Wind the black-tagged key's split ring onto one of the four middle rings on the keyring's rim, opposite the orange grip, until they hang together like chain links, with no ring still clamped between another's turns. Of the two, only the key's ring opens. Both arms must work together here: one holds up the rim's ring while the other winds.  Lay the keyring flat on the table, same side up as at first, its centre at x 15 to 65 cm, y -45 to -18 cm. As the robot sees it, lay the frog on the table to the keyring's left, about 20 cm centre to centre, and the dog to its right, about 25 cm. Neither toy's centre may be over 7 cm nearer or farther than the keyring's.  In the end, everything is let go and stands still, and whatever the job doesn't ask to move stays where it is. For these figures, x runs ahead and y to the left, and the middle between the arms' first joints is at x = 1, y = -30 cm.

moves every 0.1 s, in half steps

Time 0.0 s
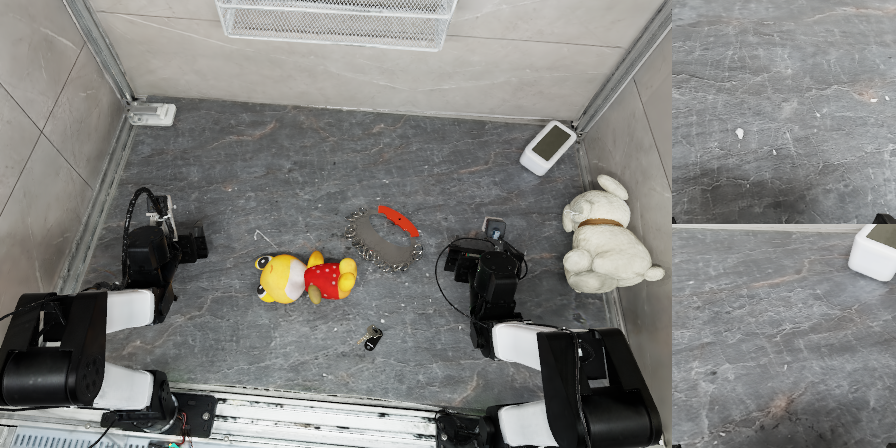C564 R576714347517542589599493485094 L416718355492551586600500509094

R484470501492488499494 L525482486498516502494
R468438502482476497494 L548464473498532502494
R452404505476466496490 L570446461496546504491
R444396506472460496493 L581446454494552504494
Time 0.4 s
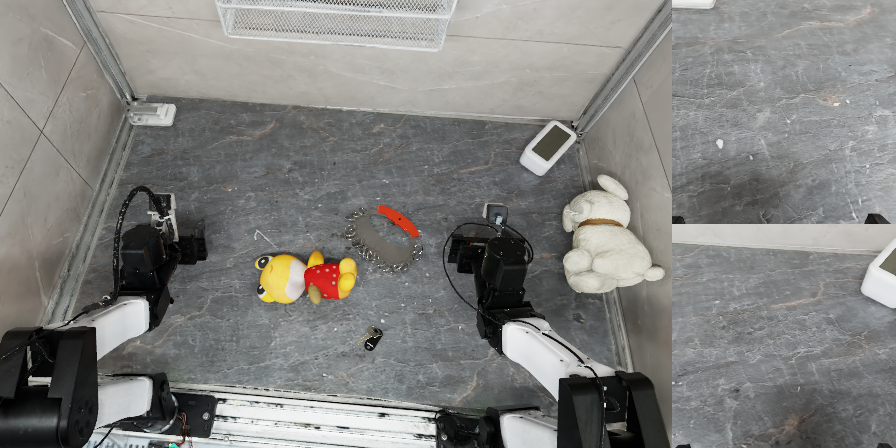C564 R572700350509543590599492494084 L421710352503549587600501496085

R439432490459458493491 L585462448488556507491
R438466478449456491494 L585468446484556507494
R438492474447456492491 L583460450486556507491
R440496474453456491494 L583452454490556507494
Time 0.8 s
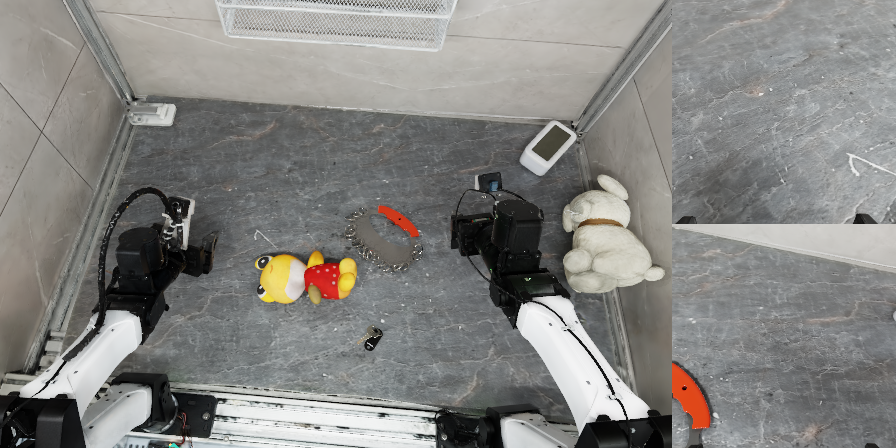C564 R564688351495557582598489514073 L433704345524552582596503470074

R454512475462466495500 L562468464492542505500
R454520477464466494495 L561472460490542505494
R453516481466462494495 L567472455490546505494
R459504489474468498500 L556468466494538504500
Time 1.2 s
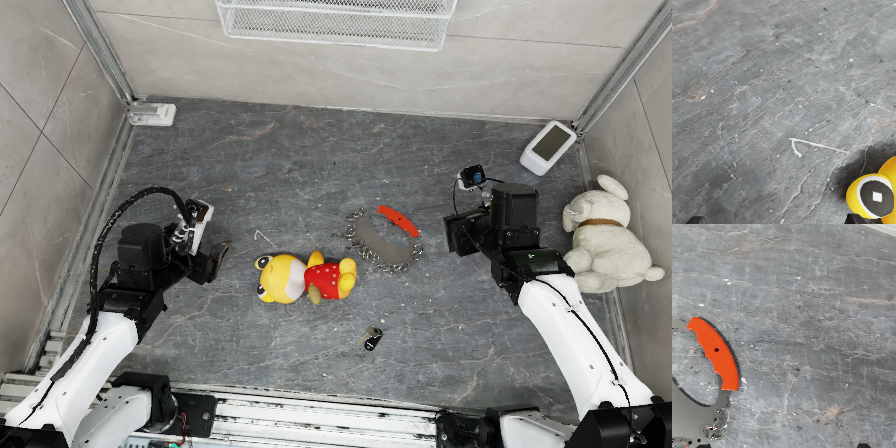C564 R559690349486570570595489530067 L442700340539556573587503451067

R453498491476466498494 L558468466498540504494
R449502487472464498494 L562478462498544504494
R441502490468458496492 L573484453496552504492
R437504488468456496495 L579482452498556502495
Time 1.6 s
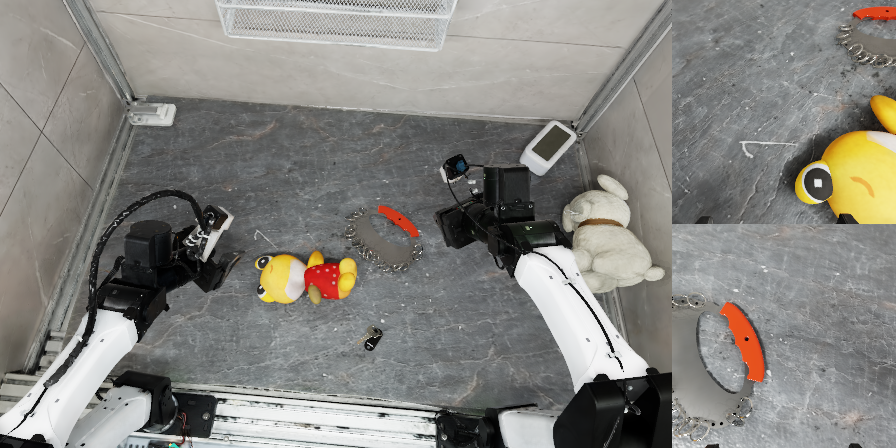C564 R553689351477578558589492546058 L452698334552559562575503434058

R439506482466454496492 L581488452498556502492
R438508478464454496494 L581494450498558502494
R456508477472466498500 L579498449496558504492
R470508474480476501500 L579494450498556502495
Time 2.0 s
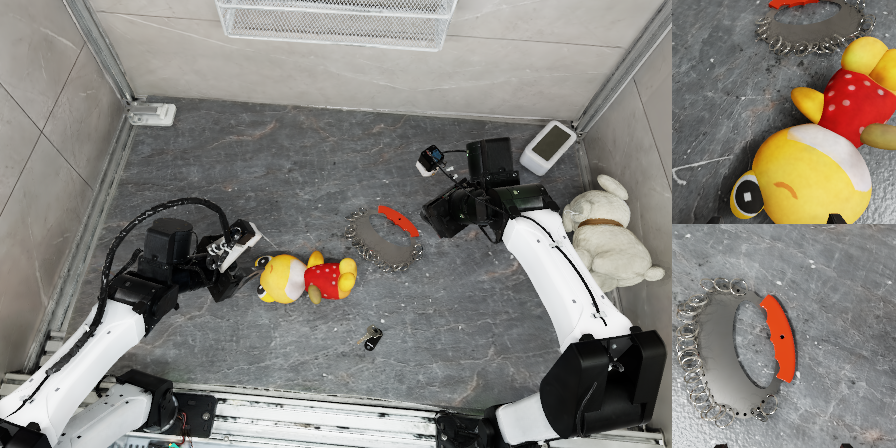C564 R546689351471585543579496561052 L464699327565562543554502416049

R484508471486486503500 L579492450498556502492
R489502479490490503500 L577494451498556502495
R489500487492494503500 L577494451498556502492
R489498489494494502500 L575494449498556500495
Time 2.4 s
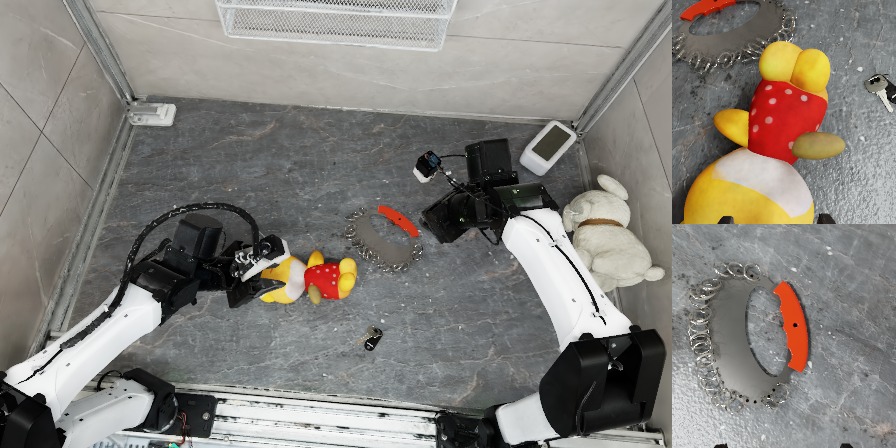C564 R545690349470587539577498564052 L476700320573565523528502404039

R490496495496496504500 L552492462498540498500
R492498497 L546492465498536498494
R494500498 L544490467498536498494
L550490465498536500500
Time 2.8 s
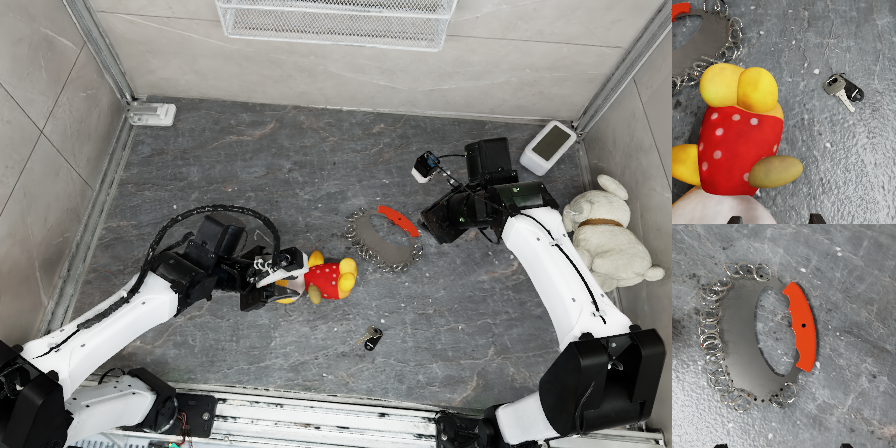C564 R544690348467587537576501565052 L483701315575566509510501401033

L534490474498528498500
L526492474496524498495
L524492476496522498495
L526492476496520498500
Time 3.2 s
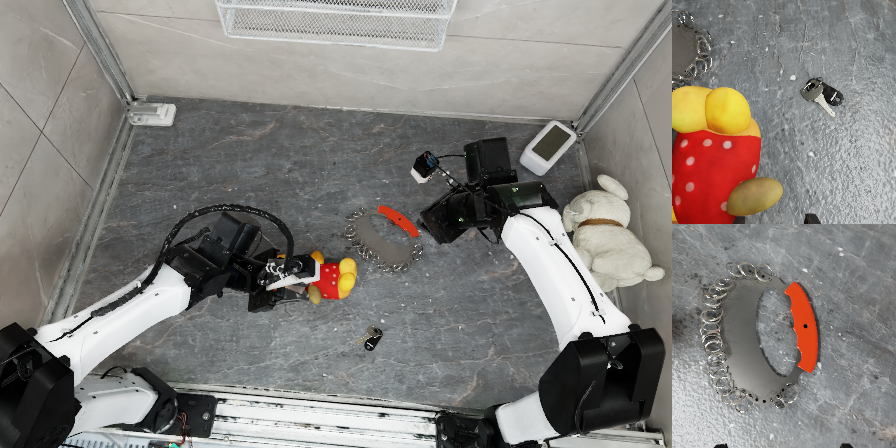C564 R544690348467587537576501565052 L487701313575566500500501400028

L524490476496520498500
L521490479496518498500
L521490481496518498500
L521492481494516498500
